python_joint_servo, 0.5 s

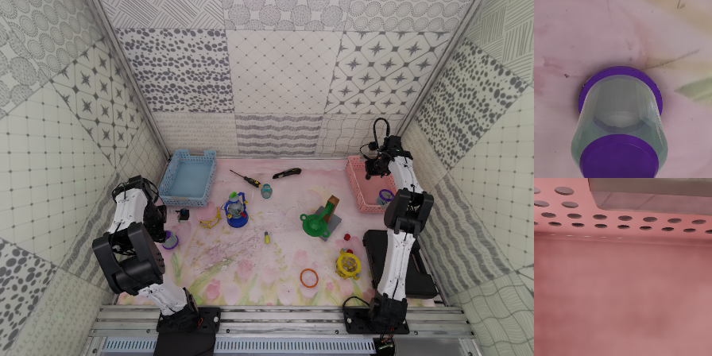R joints -13 144 136 -52 -6 -18, 591 -427 85, 49 -1 -87, 8 -99 6, 14. L joints 26 96 75 -69 -2 101, 266 442 108, 0 1 -100, -97 -26 0, 77. Camera -112 59 886, 63 0 -77, 1 -100 1
right.servo_j([-0.230, 2.516, 2.373, -0.916, -0.104, -0.310])
right.gripper.move(0.014)
left.servo_j([0.454, 1.674, 1.310, -1.197, -0.030, 1.769])
left.gripper.move(0.077)

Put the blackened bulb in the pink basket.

right.servo_j([-0.227, 2.548, 2.336, -0.928, -0.095, -0.311])
right.gripper.move(0.007)
left.servo_j([0.454, 1.674, 1.310, -1.197, -0.030, 1.766])
left.gripper.move(0.078)
